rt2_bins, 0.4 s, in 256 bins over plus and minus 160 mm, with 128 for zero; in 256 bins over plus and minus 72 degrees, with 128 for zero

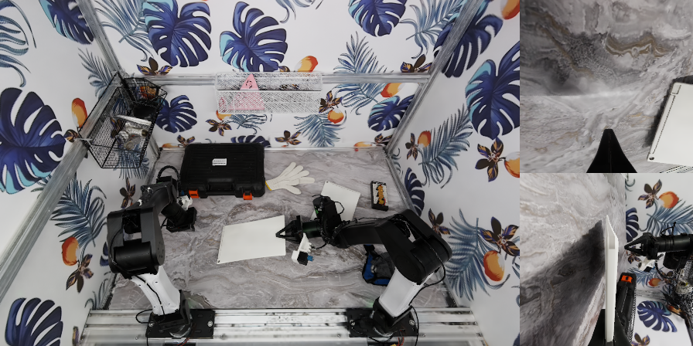R 257 -6 91, 0 94 -35, 11 35 93, 4. L 302 315 53, 1 -27 -96, 11 -96 27, 0. Camera -121 60 897, 63 0 -77, 0 -100 -1

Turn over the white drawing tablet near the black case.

0 130 129 122 122 129 124 171 128 128 128 128 128 128 255
